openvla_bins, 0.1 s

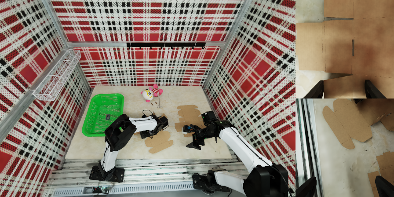R 250 251 751, -58 47 67, 16 -73 66, 86. L -18 254 884, -32 40 86, 90 -16 41, 60. Camera 855, 2 -66 -75

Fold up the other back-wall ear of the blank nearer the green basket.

128 128 128 128 128 128 254 131 125 126 121 114 141 154
